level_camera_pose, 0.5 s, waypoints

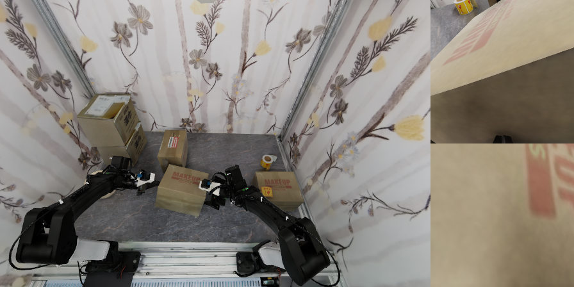R -13 754 363, -76 60 23, 17 -16 97, 90. L -232 721 387, 90 41 15, 5 24 -97, 0. Camera 883, 2 75 67, 100 -3 0
R497689341424560523517484597090 L442680347590541515505524403000

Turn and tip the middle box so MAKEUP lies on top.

R493685343417549525501456590091 L446684344591537517498546411000
